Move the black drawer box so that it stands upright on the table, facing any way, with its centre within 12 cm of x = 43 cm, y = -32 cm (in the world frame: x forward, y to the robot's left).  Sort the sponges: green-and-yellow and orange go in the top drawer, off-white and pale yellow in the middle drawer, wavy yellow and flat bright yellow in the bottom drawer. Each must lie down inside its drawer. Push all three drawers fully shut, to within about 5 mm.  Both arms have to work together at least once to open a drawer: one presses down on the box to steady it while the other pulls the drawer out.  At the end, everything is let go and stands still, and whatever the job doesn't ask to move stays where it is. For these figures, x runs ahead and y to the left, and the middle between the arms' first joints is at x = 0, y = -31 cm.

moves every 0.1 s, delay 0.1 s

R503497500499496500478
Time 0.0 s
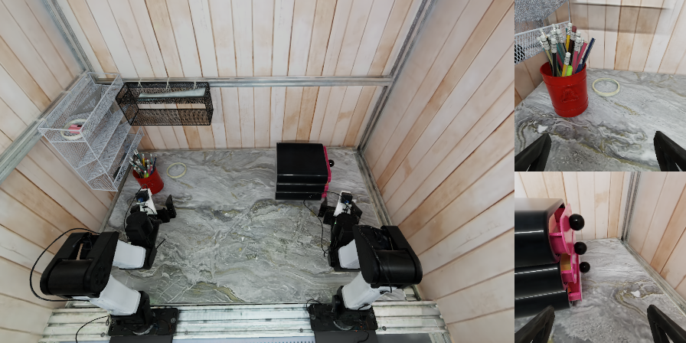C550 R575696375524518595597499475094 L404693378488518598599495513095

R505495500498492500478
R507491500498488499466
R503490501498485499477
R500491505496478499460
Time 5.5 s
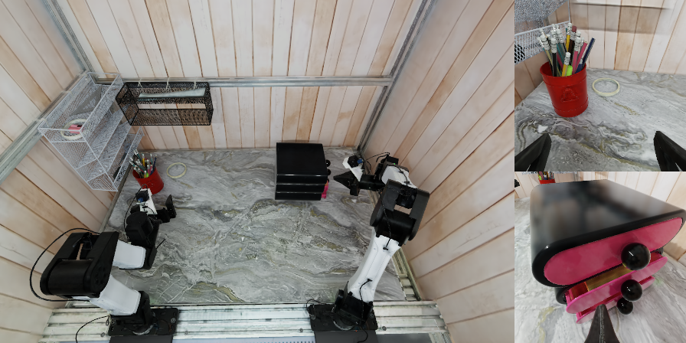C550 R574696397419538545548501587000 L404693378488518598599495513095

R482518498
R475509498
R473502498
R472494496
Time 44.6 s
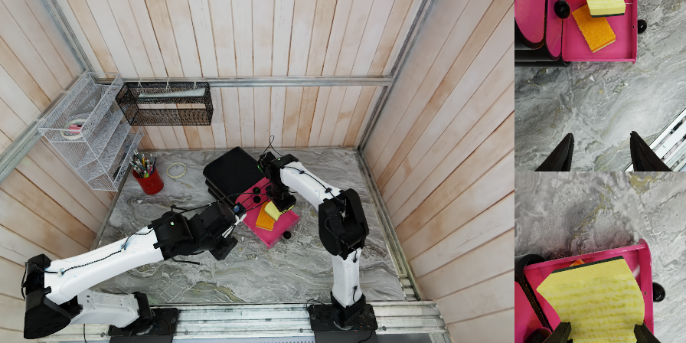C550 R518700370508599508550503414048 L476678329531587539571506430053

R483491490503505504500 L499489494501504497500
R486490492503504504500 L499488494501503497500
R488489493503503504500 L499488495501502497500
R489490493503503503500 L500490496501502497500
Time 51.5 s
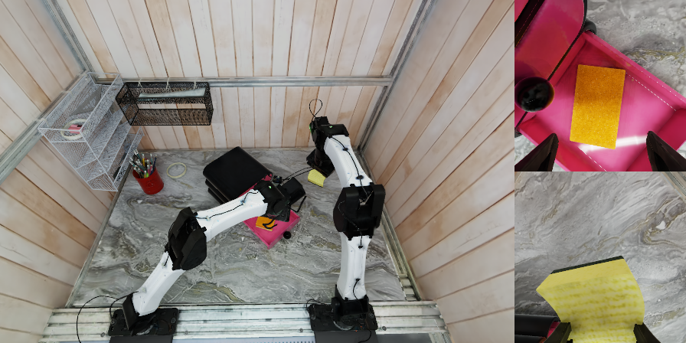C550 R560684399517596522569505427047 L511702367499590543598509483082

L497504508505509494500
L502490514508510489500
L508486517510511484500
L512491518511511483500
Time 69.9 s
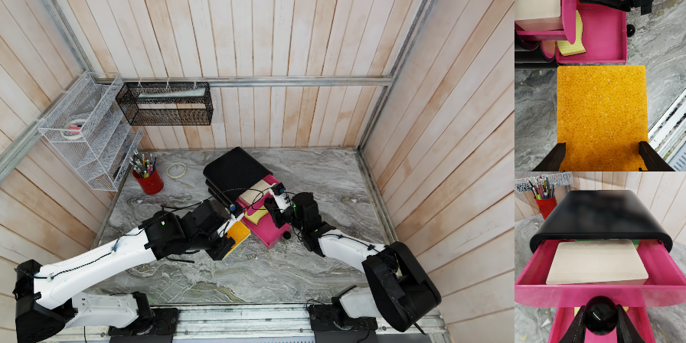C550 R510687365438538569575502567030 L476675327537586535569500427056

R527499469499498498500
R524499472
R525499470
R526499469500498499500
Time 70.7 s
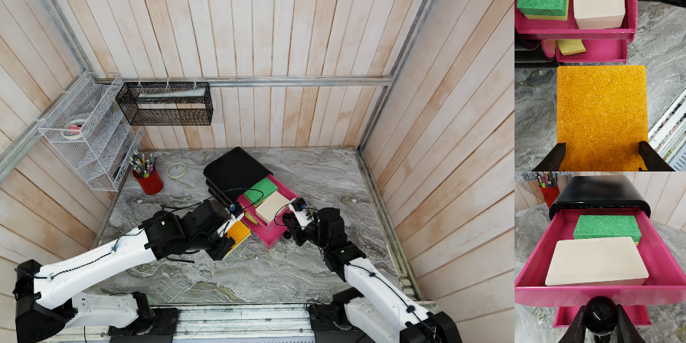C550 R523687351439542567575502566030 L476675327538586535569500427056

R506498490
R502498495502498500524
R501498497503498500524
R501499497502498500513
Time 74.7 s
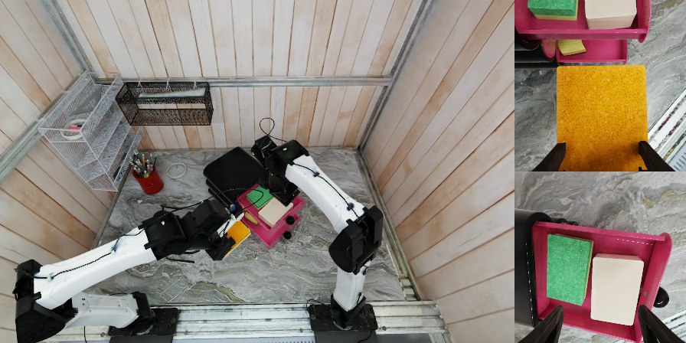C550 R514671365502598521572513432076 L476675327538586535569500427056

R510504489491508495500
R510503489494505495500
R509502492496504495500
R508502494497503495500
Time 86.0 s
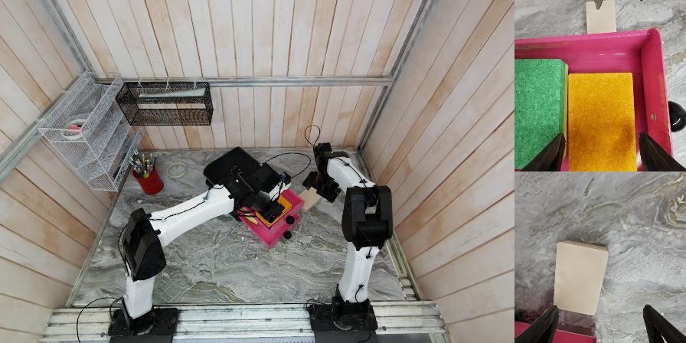C550 R560705385504598519581508442086 L510682358538587532564500423069

R499468495516484500500 L479468479499499501500
R498467497517483500500 L473474473499499501500
R497470493516483500500 L468482468498498502500
R498469490517483501500 L466488466497498503500
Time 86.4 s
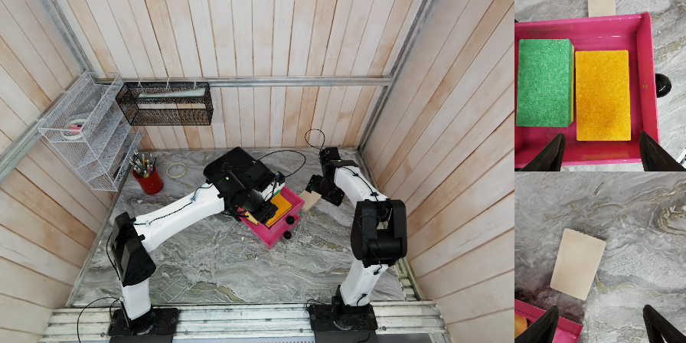C550 R560699380501596529589513455086 L502675352536588530565500424069

R497468491518482501500 L468492465497498503500
R496469491517482501500 L469494467497498503500
R493470492517482500500 L467495468498498503468
R491472491517481500500 L467495468498498503468
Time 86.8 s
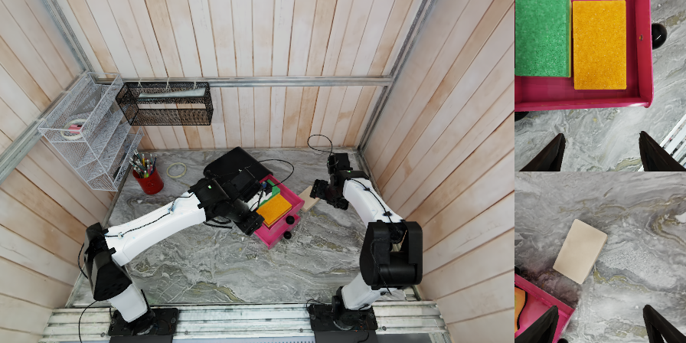C550 R561694375497592540594517469086 L492675342532591527566499425054

R490474490517482500500 L467496469498498503483
R489475490517482501500 L467497470498498503462
R487475491518481501500 L465500470498498504463
R485477491518481501500 L465501470498498504485
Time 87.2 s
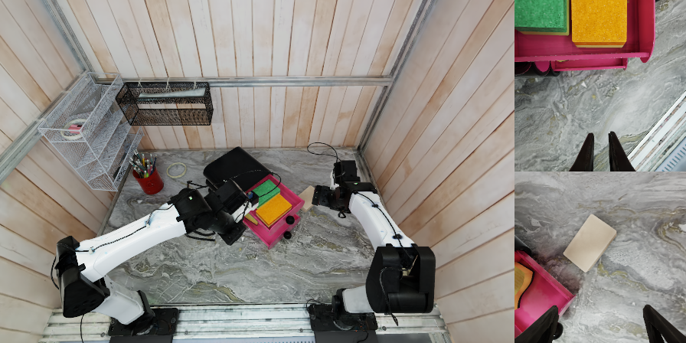C550 R559690369490587549597519486086 L481675332529592524566499425000

R480477488519479500492 L476499480499498503500
R476477486521478500492 L488497489
R471477484523476500491 L496496497
R467478483523475501495 L498498498
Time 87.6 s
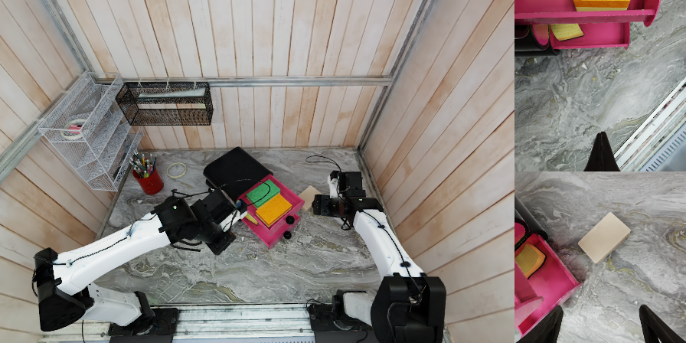C550 R555688362481580557598520504076 L475675328528593524567499426000

R463478484524473501493 L498498498
R462478484524473501495 L499498498
R462479483524474501492 L499498498
R461478482524474501494 L500497499
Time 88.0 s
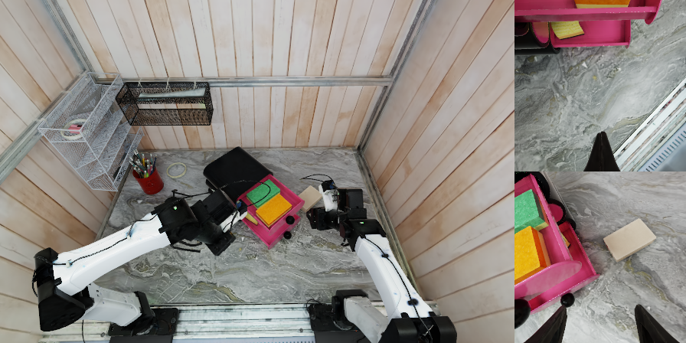C550 R546686354467570564594517529067 L475676327526594524567500426000

R471480489519480501500 L500497500
R474480490518482501495 L501497501
R475481491518483501495 L501496501
R474483488517482501500 L502496501
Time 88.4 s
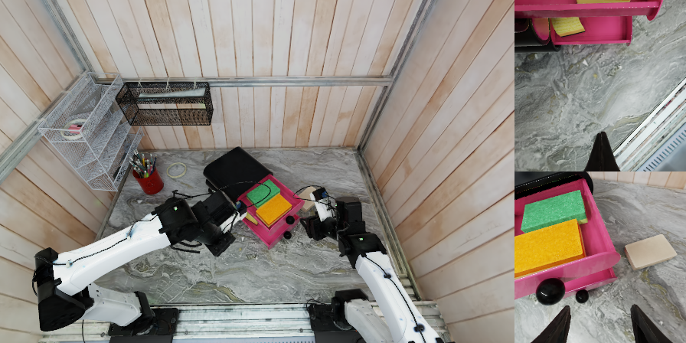C550 R539685350457562566588512546059 L475676327525594524568500427000

R480483492515486501500 L502496501
R482482494514488502495 L502497501
R483484494513489502495
R483485493512489502500
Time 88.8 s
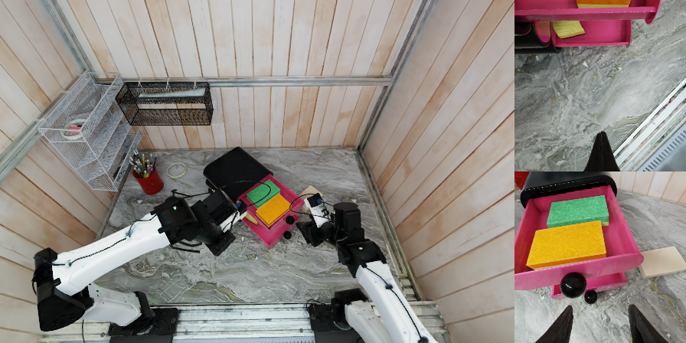C550 R535684347451557566583508555055 L475675327526593524568500427000

R484484494512489502500
R485485494512490501500
R485485494512490501500
R485485493511490502500
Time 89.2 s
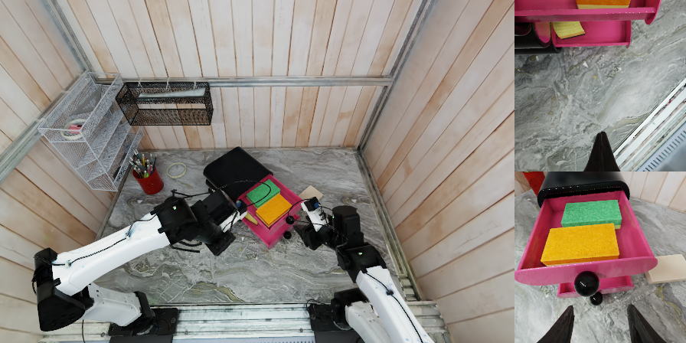C550 R532683345447554565579505561055 L475675327526593524568500427000

R487485496510492502500
R489486498509493502500
R491486499508494502500
R492487499508495502500
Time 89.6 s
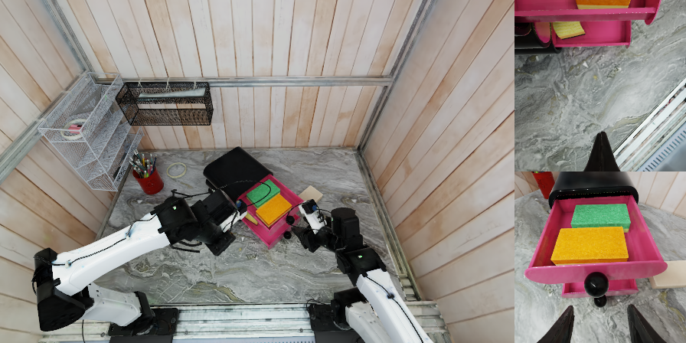C550 R531683344445552565577504563055 L475675327526593524568500427000

R493487499507495502500
R493487499507495502500
R494489500506496502500
R496492500504497501500
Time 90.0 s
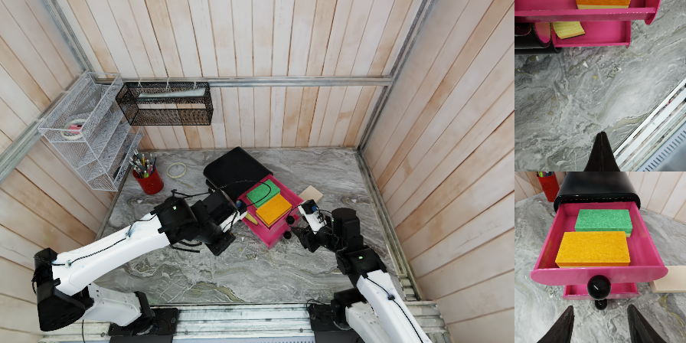C550 R530680344442549565576502566055 L475675327526593524568500427000

R497496500
hold
hold
hold
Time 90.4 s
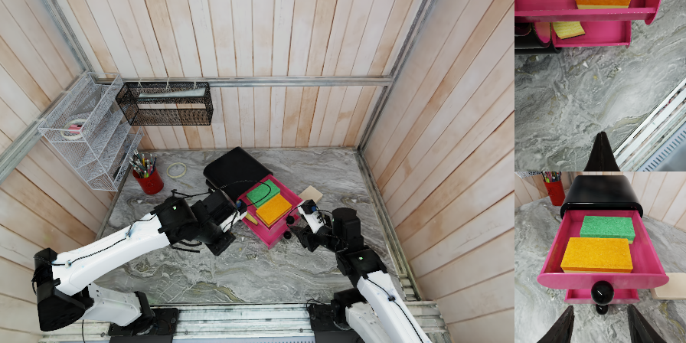C550 R529679344441547565574501567055 L475675327526593524568500427000

hold
R498506503501501502500
R496513507503500503500
R494518510504500504500
R492517512505500505500
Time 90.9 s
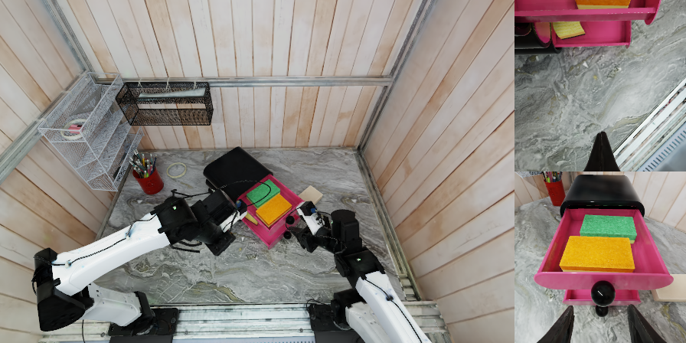C550 R528683344440545566574500568055 L475675327526593524568500427000

R487506518505501505500
R483498523504501504500
R477491531504502504500
R475489538505504504500
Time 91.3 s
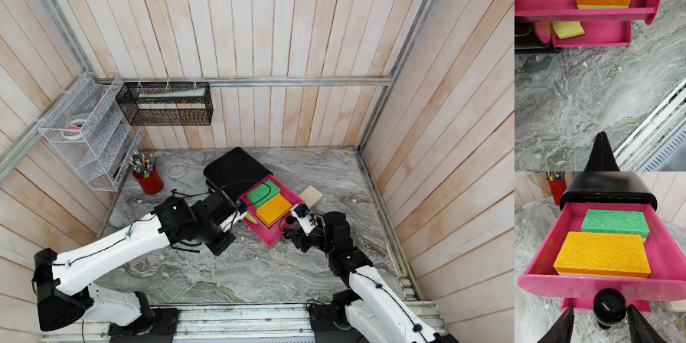C550 R523689348437545563571501570055 L475675327526593524568500427000

R480483536506505504500
R479480538508506505500
R477477540509505506500
R476479539508505505500
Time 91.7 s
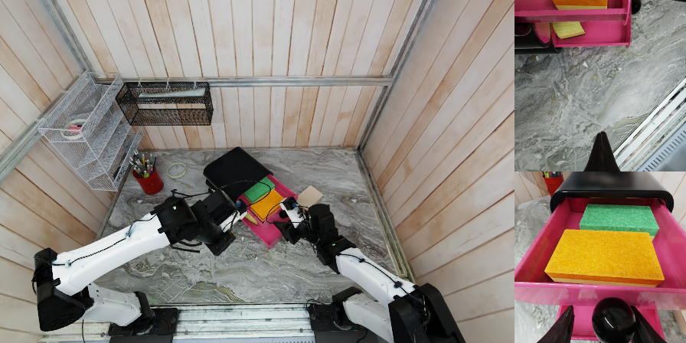C550 R515691357437545563571502570055 L475675327526593524568500427000

R475480541508505506500
R474480542508505506500
R475482540507504505500
R474482540507504505500
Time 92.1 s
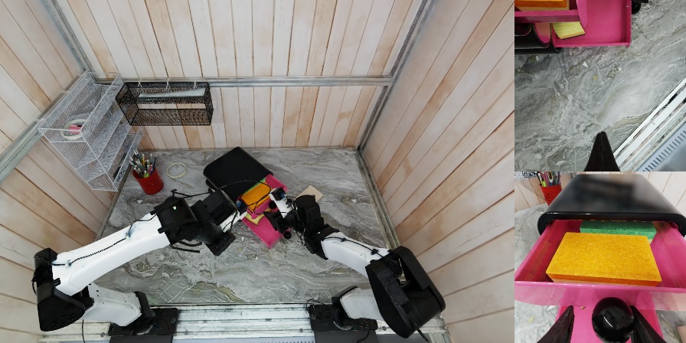C550 R506691366436542564571501570055 L475675327526593524568500427000

R474483540506505505500
R481485532505504505500
R485487526504504504500
R489487522504504504500
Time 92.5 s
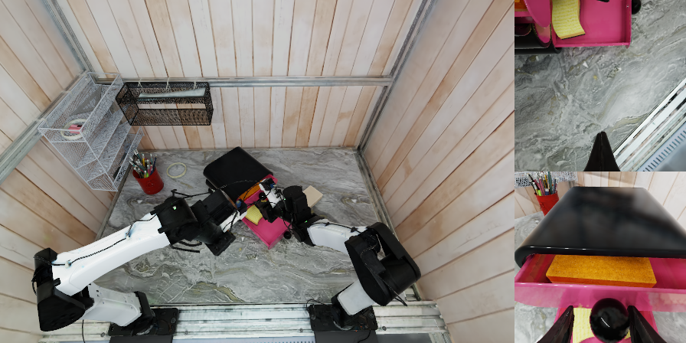C550 R499689375435538566572500570055 L475675327526593524568500427000

R486490523503504503500
R485492524502503503500
R490492519502503502500
R495492514502503502500
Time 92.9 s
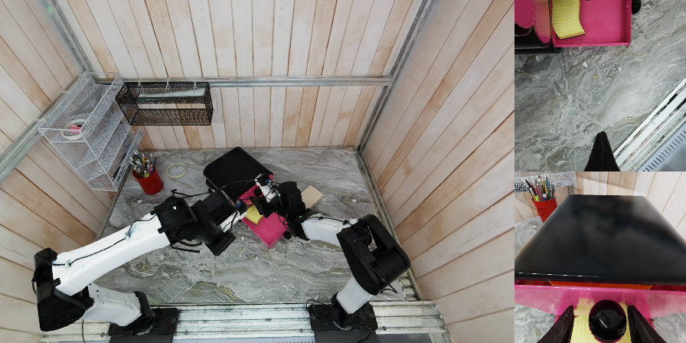C550 R495688379435537567572500569055 L475675327526593524568500427000

R499493509501503502500
R499493508501503502500
R509494497501503502500
R519495487501503502500
R527496477500503501500
R526496479
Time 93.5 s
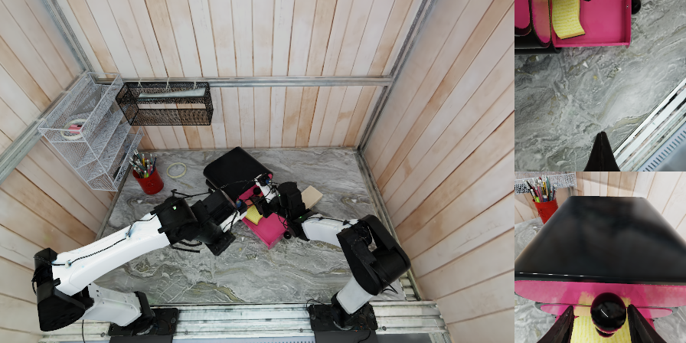C550 R498688375435536567572500569055 L475675327526593524568500427000

R520504487
R516517491
R514525491
R511520494
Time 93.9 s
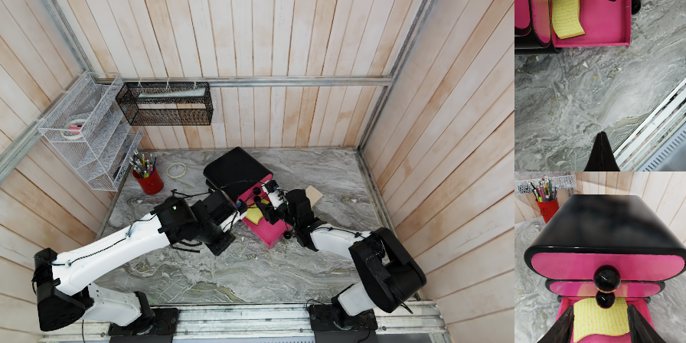C550 R503690371436536568573500568055 L475675327526593524568500427000

R509515497
R508513498
R508513498
R508513498
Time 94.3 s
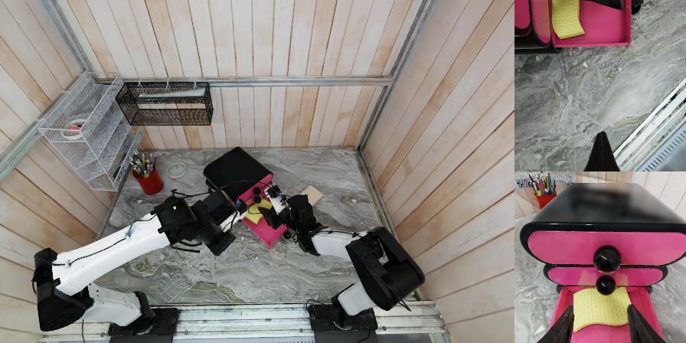C550 R504693369436535568573500568055 L475675327526593524568500427000

R507513497
R508514497
R507512498
R506509500
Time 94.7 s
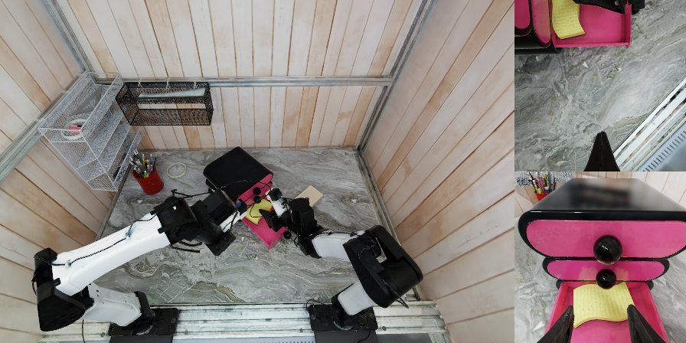C550 R505695369436535568573501568055 L475675327526593524568500427000

R505507500
R505507500
R505508500
R505508499
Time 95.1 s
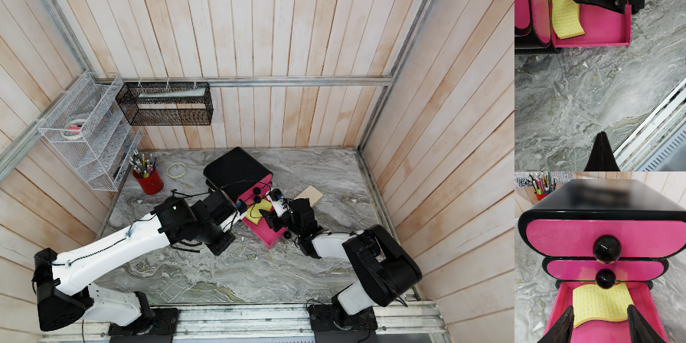C550 R505695369436534569573500568055 L475675327526593524568500427000

R505507499
R503505499
R501503500
hold
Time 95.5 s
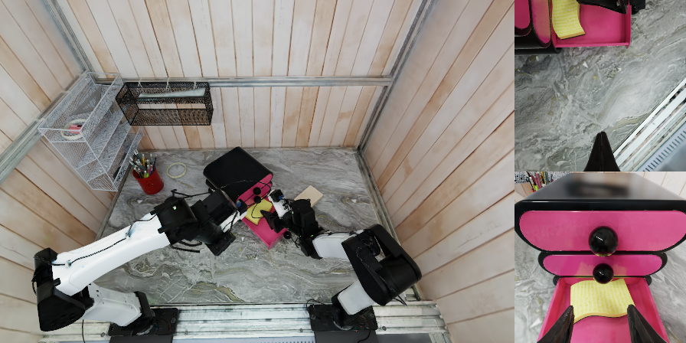C550 R506697369437536569574501567055 L475675327526593524568500427000

hold
hold
hold
R492505511502500501500
R483511521504500503500
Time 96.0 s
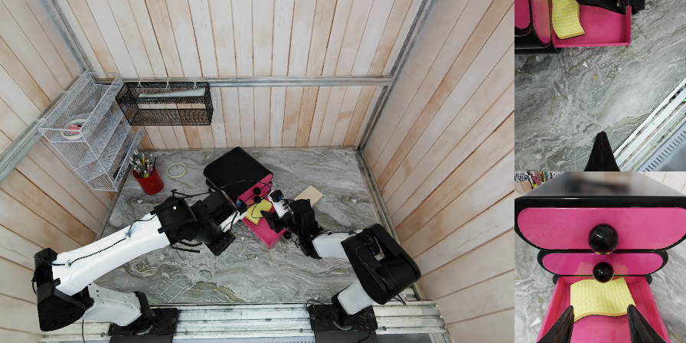C550 R506698369437536569574501567055 L475675327526593524568500426000

R479510526504500503500
R478497528506501505500
R478482526508501505495
R478482524507501505495
